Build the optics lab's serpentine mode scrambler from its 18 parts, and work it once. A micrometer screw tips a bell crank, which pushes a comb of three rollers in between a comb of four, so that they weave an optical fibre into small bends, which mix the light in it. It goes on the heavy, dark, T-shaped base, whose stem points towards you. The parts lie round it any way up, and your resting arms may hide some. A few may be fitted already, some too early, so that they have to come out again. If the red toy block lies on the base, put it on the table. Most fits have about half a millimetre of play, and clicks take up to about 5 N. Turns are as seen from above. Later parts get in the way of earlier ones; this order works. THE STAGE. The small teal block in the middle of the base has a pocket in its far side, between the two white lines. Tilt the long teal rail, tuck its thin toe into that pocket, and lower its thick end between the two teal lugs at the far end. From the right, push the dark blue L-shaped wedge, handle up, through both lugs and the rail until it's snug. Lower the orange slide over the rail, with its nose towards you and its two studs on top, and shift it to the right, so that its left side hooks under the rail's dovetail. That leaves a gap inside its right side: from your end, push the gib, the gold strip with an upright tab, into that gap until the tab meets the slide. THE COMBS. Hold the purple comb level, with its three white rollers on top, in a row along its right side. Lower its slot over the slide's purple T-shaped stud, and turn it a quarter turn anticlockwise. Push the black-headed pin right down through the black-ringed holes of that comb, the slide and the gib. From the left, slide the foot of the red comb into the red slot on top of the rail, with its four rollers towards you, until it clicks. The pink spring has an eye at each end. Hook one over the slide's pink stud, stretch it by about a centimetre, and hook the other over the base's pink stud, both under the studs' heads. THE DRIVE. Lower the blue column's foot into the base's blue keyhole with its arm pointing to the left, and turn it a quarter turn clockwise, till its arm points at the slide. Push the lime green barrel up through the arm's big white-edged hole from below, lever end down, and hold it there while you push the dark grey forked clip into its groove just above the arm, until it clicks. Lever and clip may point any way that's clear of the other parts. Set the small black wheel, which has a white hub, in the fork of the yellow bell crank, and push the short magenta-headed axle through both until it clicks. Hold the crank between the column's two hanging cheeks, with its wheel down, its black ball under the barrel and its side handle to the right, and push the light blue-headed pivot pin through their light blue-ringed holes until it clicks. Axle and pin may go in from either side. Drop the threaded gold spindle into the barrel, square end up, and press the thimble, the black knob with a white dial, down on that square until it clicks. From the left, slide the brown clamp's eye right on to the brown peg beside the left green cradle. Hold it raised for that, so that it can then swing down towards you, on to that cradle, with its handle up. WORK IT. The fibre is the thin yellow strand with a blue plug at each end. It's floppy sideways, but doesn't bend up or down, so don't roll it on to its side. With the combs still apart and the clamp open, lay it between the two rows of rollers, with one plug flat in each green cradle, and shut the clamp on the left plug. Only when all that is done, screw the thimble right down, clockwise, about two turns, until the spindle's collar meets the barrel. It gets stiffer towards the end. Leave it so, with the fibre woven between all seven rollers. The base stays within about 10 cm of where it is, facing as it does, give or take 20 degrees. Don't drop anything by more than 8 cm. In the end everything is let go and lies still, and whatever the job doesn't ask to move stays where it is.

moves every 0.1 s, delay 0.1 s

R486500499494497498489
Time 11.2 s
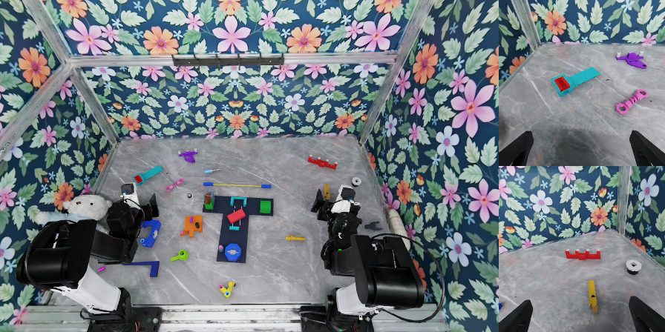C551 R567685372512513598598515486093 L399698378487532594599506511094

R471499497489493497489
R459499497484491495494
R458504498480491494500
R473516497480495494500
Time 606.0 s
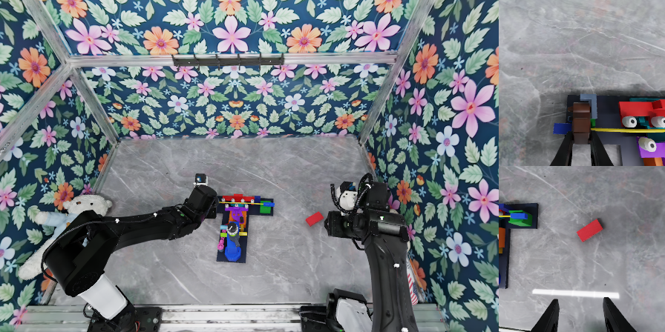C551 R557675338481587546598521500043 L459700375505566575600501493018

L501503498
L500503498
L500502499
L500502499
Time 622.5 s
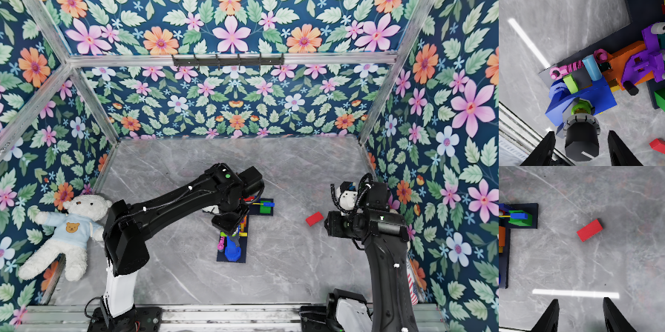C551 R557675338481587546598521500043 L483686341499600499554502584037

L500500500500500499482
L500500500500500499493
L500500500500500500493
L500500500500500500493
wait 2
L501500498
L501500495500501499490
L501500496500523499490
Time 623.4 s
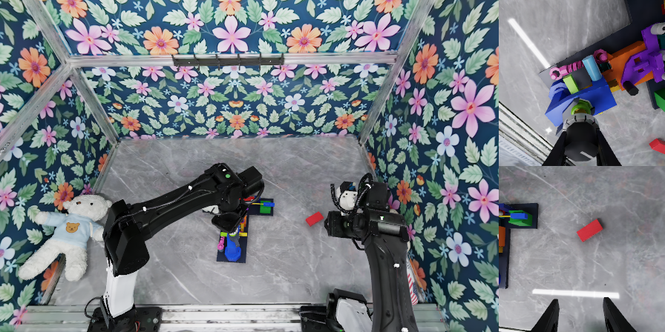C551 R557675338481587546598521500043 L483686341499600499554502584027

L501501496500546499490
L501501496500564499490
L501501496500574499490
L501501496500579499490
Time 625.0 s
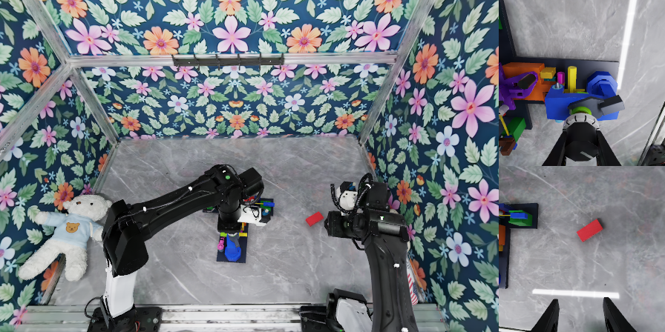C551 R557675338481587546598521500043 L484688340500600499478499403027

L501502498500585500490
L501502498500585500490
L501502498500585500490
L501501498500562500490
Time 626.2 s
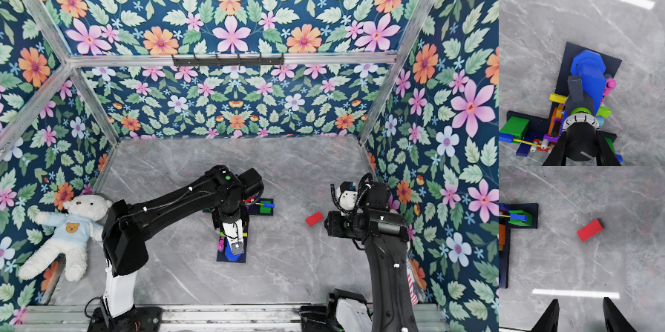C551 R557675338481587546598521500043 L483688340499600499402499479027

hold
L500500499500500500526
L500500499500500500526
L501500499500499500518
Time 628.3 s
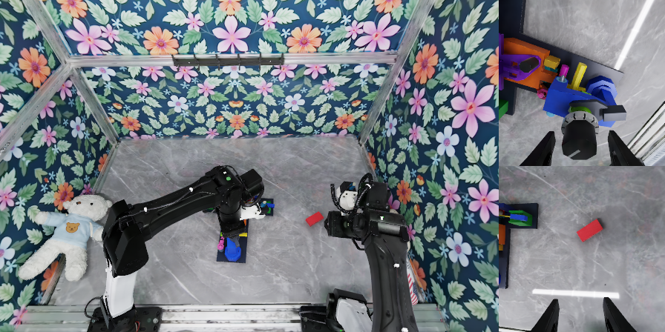C551 R557675338481587546598521500043 L484688340498600499546500411052

L501498501501417499500
L501498501501418500500
L501498502501418500500
L501498503502417500500
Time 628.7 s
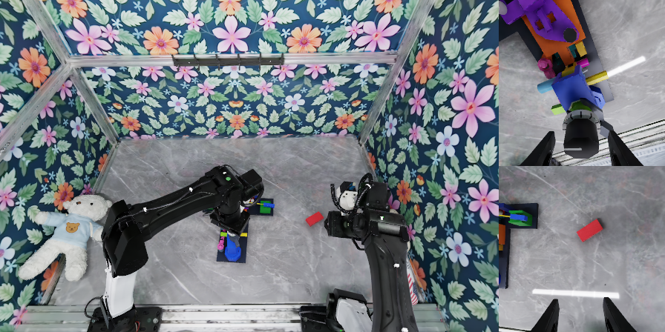C551 R557675338481587546598521500043 L483688340498600498595501469052

L501498503502417500500
L501498504502417500500
L501498504502417500500
L501499503502417500500
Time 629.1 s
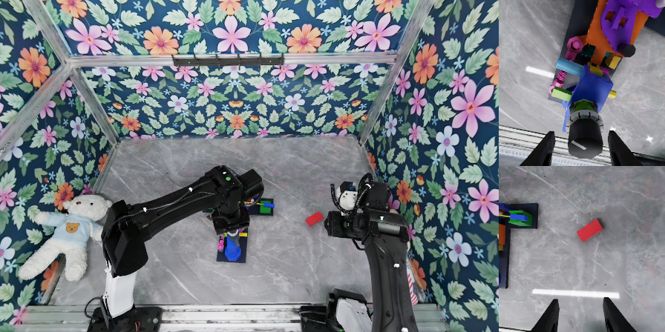C551 R557675338481587546598521500043 L483688340499600498589502546052

L501499504502440500500
L501499503502463500500
L501499503502481500500
L500499503502490500500
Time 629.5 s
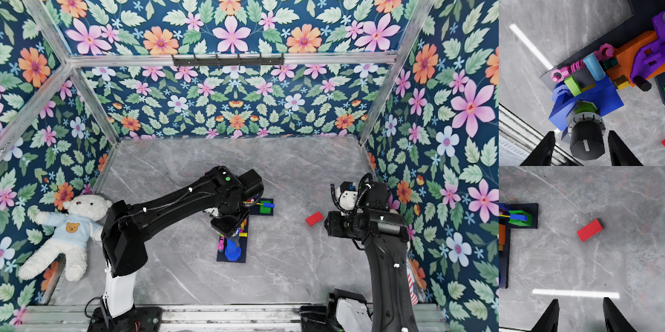C551 R557675338481587546598521500043 L483688340499600498558503582052

L500499503502495500500
L500499503502497500500
L500499503
L500499503
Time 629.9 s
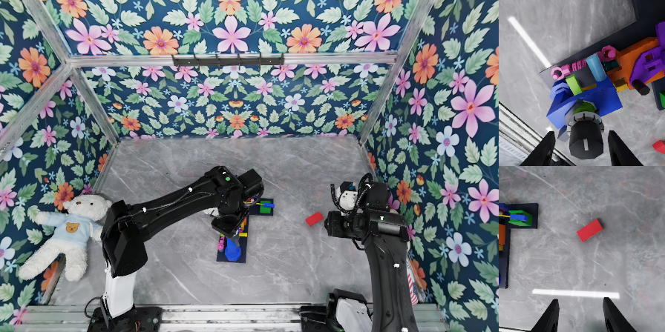C551 R557675338481587546598521500043 L483688340499600498553502585052

L499500502
L499500502
hold
hold
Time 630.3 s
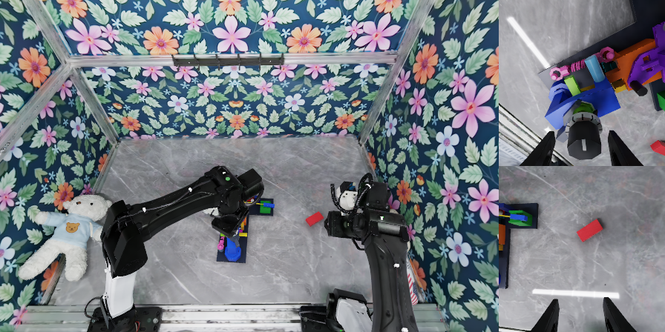C551 R557675338481587546598521500043 L483688341499600499553501585052

hold
hold
L500500500500501500467
L500500500500501500467
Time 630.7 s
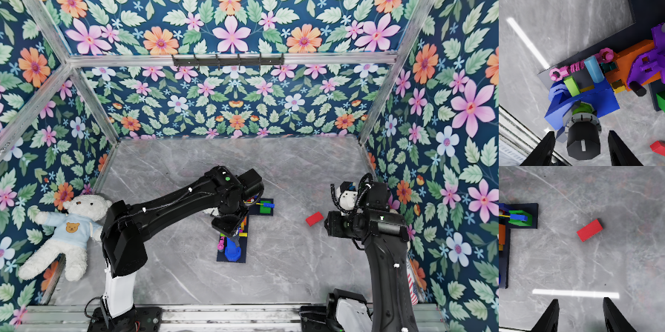C551 R557675338481587546598521500043 L483688341499600500553501585037

L500500500499501500482
L500500499499501500493
L500500499499501500493
L500500499499501500493
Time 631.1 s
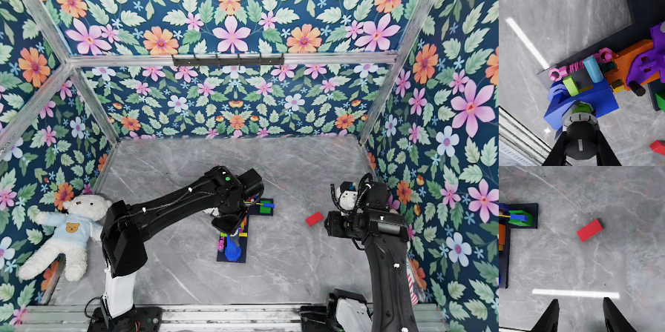C551 R557675338481587546598521500043 L483688341499600500554501584027

hold
hold
L499500499
L499500498
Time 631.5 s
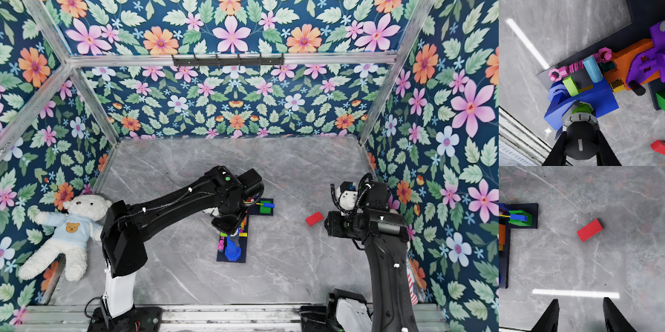C551 R557675338481587546598521500043 L483688341499600500554501584027

L499500498499522500490
L499500498499544500490
L499501498499562500490
L499501498500573500490
L500501498500578500490
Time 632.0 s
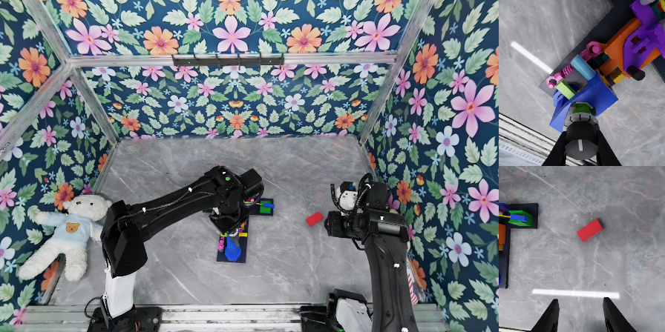C551 R557675338481587546598521500043 L483688341499600500586501551027

L499502499500581500490
L499502499500582500490
L499502499499582500490
L499501499499583500490
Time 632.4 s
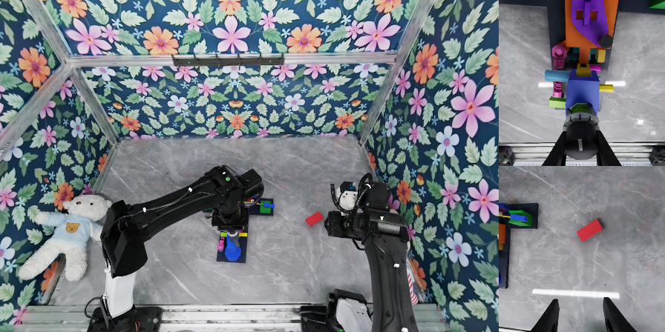C551 R557675338481587546598521500043 L484688341499600500597501477027

L499502499499583500490
L499502499500584500490
L499502499500584500490
L499502499500584500490
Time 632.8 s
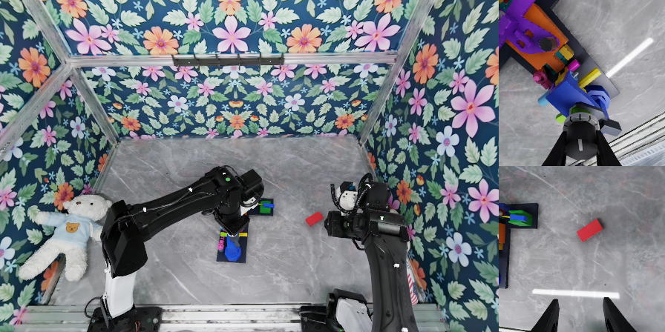C551 R557675338481587546598521500043 L484689341499600500554500416027

L499501499500584500490
L499502499499584500490
L499502499500584500490
L499501499500585500490
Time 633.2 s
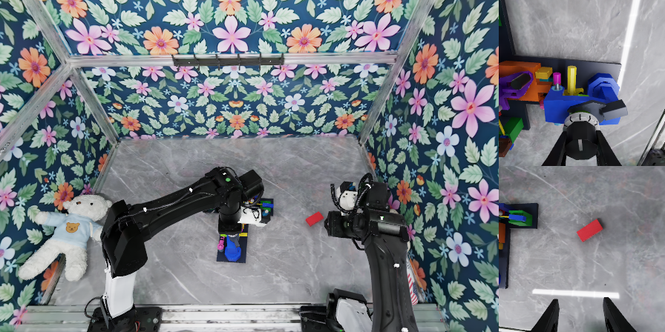C551 R557675338481587546598521500043 L484689340500600500480500402027

L499501499499585500490
L499501499499564500490
L499501499499541500490
L499500499499524500490
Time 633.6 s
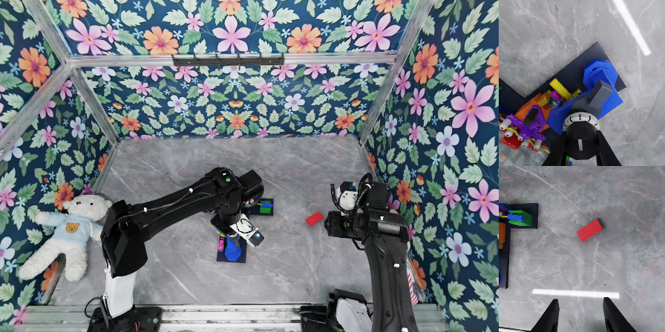C551 R557675338481587546598521500043 L484689340500600500429500430027

L499501499500517501490
L499501499500515501490
L499501499500514501490
L499500499500513501490
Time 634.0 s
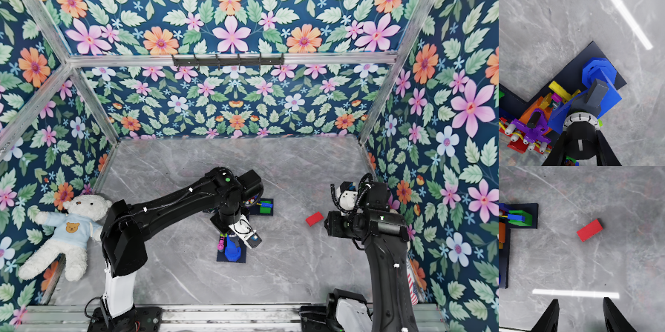C551 R557675338481587546598521500043 L484689340500600499426500433027

L499501499500512501490
L499500499500511501490
L499500499500510501490
L499500499500509501490
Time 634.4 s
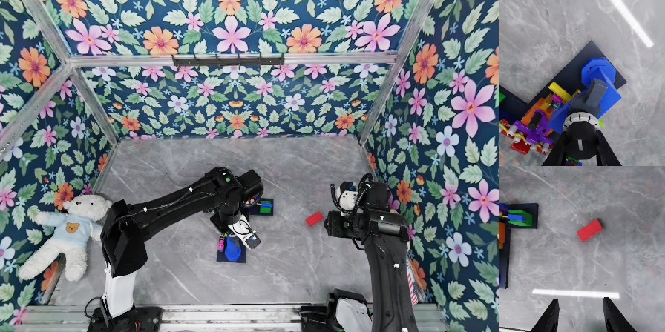C551 R557675338481587546598521500043 L484689340500600499423500436027

L499501499500507500490
L500500499500505500490
L500500498500503500490
hold
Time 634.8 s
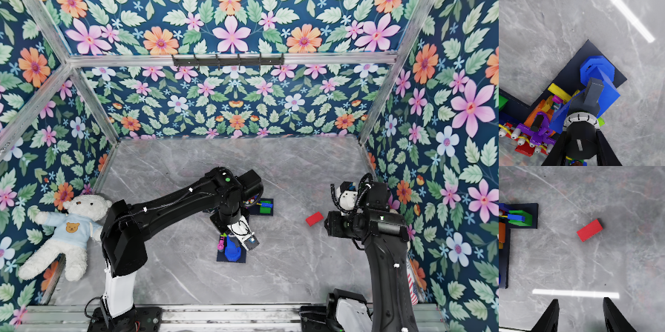C551 R557675338481587546598521500043 L484689340500600499420500440028

hold
hold
L500501499500499500528
L499501499500499500528
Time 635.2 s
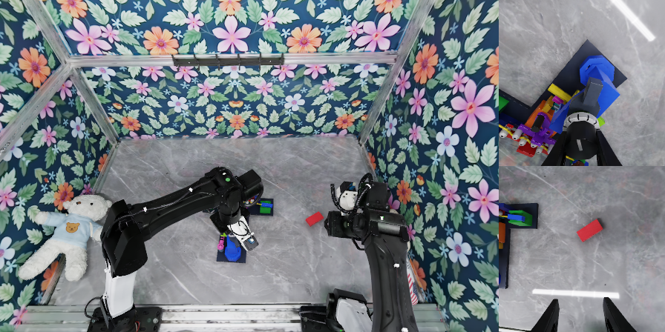C551 R557675338481587546598521500043 L483689340499600500416499446036

L500500499499494500519
L502499504500488498500
L503498505501486497500
L504498505501486497500
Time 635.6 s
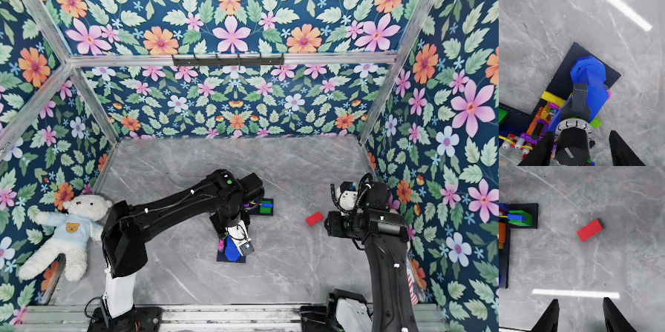C551 R557675338481587546598521500043 L483690338497600499413497452054

L504493505501487497500
L504488505501489497500
L504484504501491498500
L502482502500492499500
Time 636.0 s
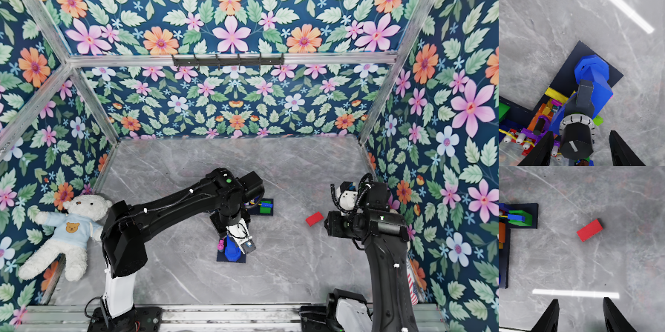C551 R557675338481587546598521500043 L484688339499600500414500448054

L497481501499489499500
L492480501498486499500
L485484500496479497500
L480485500496473494500
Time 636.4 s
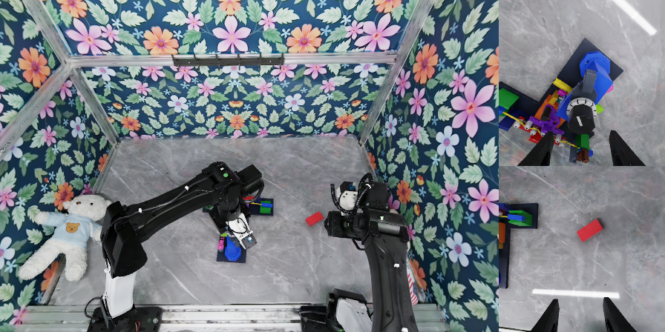C551 R557675338481587546598521500043 L483682341501600501418501443054

L477488499495470492500
L478493498495468491500
L483496500495467490500
L486499501495467490500
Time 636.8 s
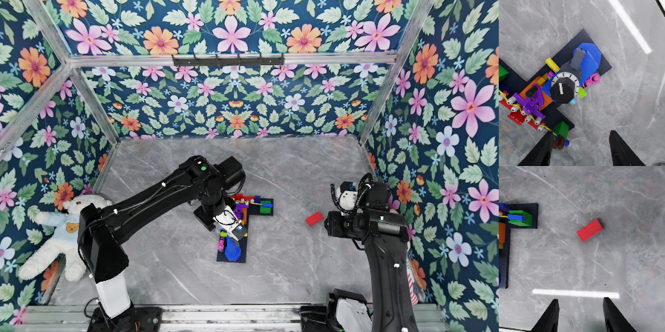C551 R557675338481587546598521500043 L473678340507600499434504425054

L487499502495467489500
L487499503495467489500
L487498503495467488500
L488497504495467488500
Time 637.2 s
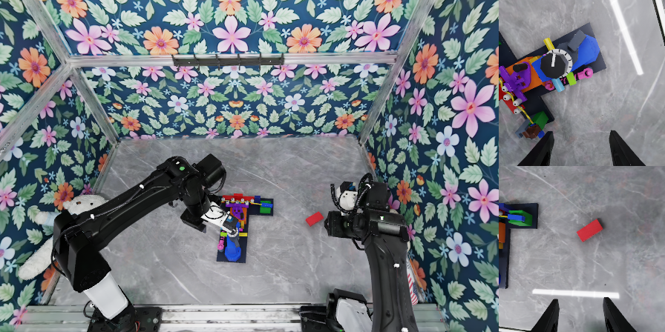C551 R557675338481587546598521500043 L465677340516599498457505410054

L488498504495467488500
L488498505495467488500
L488499505495467488500
L487499505495467488500
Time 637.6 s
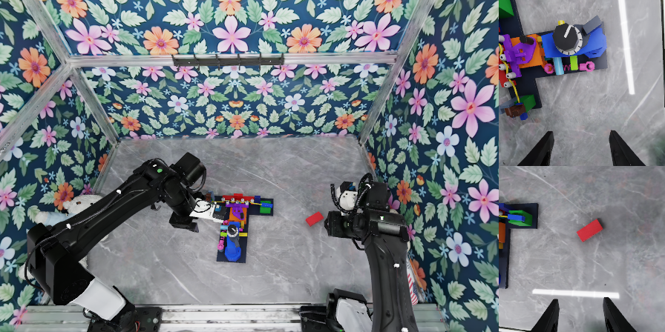C551 R557675338481587546598521500043 L458676341525597501484505401054

L487498506495467488500
L487498506495468488500
L488498507495468487500
L487499507495468487500
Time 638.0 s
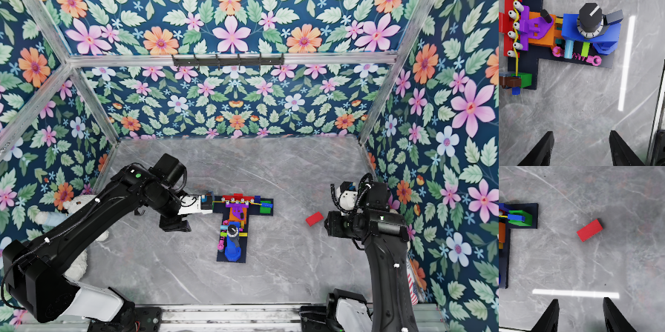C551 R557675338481587546598521500043 L451675341532595506512503401054

L487499507495468487500
L487499508495468487500
L487499508495469487500
L486499508495469487500
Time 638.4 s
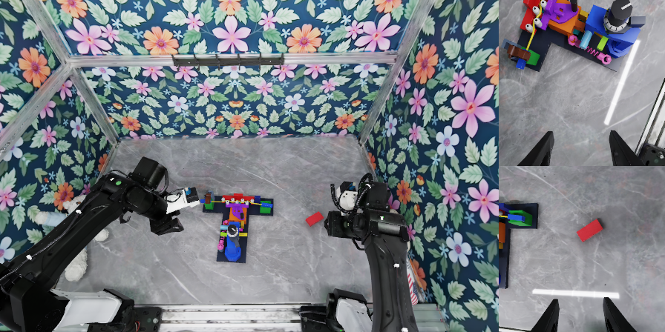C551 R557675338481587546598521500043 L444675341538592514538498408054

L486499509495469487500
L485498509495469487500
L485498509495469487500
L485499509495469487500
